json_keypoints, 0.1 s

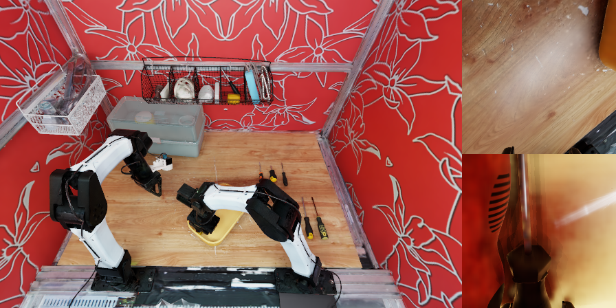R 175 59 17, -8 14 -99, -46 -88 -9, 31. L 272 234 135, -21 -27 -94, -55 -76 34, 35. Camera -158 -47 850, 66 0 -75, 1 -100 1
{"right": {"points": [184.8, 41.8, 135.8, 187.0, 81.5, 19.8, 163.5, 36.6, 15.2]}, "left": {"points": [297.9, 266.2, 247.4, 257.2, 212.7, 144.3, 287.5, 254.7, 125.3]}}

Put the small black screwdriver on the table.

{"right": {"points": [184.8, 41.8, 135.8, 185.9, 79.5, 19.6, 164.5, 38.5, 15.4]}, "left": {"points": [297.8, 266.1, 247.3, 257.0, 212.8, 144.1, 287.2, 254.6, 125.2]}}
